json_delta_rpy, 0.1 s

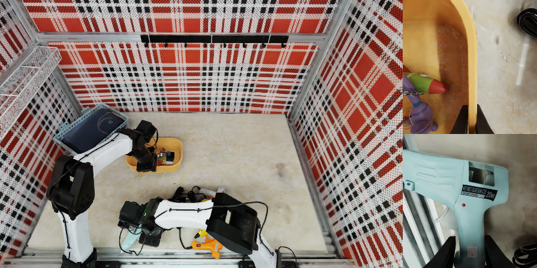R 115 104 27, 2 18 -98, 99 -17 -1, 34. L 372 126 70, 6 -20 -98, -100 -4 -6, 5. Camera -116 -71 894, 64 -1 -77, 0 -100 1

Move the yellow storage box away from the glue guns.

{"right": {"position": {"x": 2.1, "y": -3.1, "z": 12.2}, "rotation": {"roll": -0.1, "pitch": 0.1, "yaw": -0.4}, "grip": 0.00}, "left": {"position": {"x": -9.0, "y": 6.6, "z": 1.7}, "rotation": {"roll": 0.1, "pitch": 0.0, "yaw": 1.3}, "grip": 0.00}}
